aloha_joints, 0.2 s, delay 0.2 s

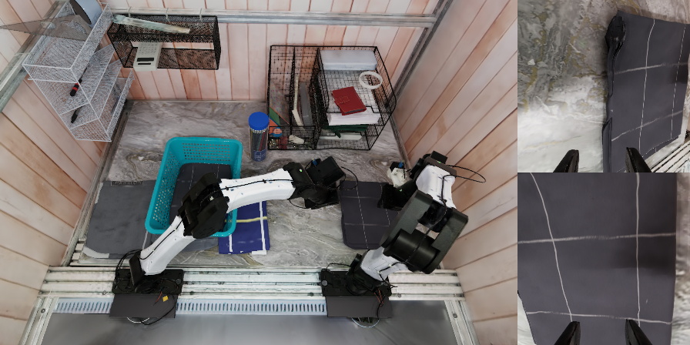R joints -35 83 56 -58 -11 -29, 221 -419 83, 15 13 -98, -10 -98 -14, 33. L joints -66 136 118 -38 4 -69, 235 -243 86, 17 -53 -83, -2 -84 54, 33. Camera -182 -14 909, 53 0 -85, 1 -100 1
[-1.149, 2.370, 2.060, -0.664, 0.062, -1.196, 0.38, -0.618, 1.455, 0.969, -1.021, -0.195, -0.511, 0.38]

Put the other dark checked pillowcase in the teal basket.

[-1.198, 2.659, 2.474, -0.783, 0.015, -1.255, 0.39, -0.802, 1.587, 1.035, -0.960, -0.229, -0.769, 0.39]
